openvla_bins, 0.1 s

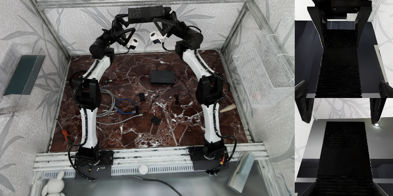R 33 -334 665, -83 -25 -50, 3 87 -49, 67. L -65 -317 700, 83 -30 -47, -4 -87 49, 91. Camera 939, -1 -47 -88

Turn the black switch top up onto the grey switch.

128 128 128 128 128 128 70 131 126 124 128 128 128 252
